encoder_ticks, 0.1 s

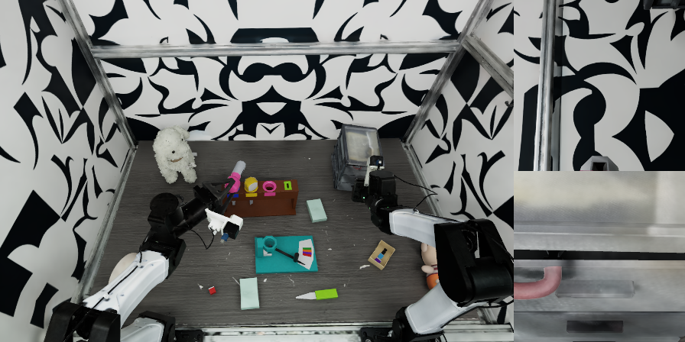R joints 7 94 43 17 12 9, 444 -290 118, 84 -11 -53, -13 -99 0, 44. L joints -12 66 28 39 36 92, 324 132 265, 66 -75 -1, 3 4 -100, 40. Camera -124 68 889, 63 -1 -78, -1 -100 0
2123,3116,2542,2241,2180,2145,44,1914,2794,2369,2493,2459,3098,40

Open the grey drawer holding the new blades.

2119,3104,2586,2166,2171,2143,46,1914,2794,2369,2493,2459,3098,0
